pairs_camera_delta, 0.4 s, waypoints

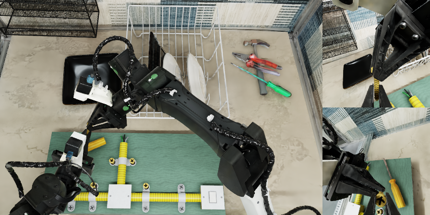R -179 43 719, -80 53 28, -15 -63 76, 14. L -197 74 729, 27 -81 52, 93 36 7, 7. Camera 881, 2 -42 -91

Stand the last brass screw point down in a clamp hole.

R: position x=+1 y=+0 z=-1 rotation rx=+0.1 ry=+0.3 rz=+0.2 grip=-14 | L: position x=+1 y=+0 z=-1 rotation rx=+0.1 ry=+0.2 rz=+0.1 grip=+16
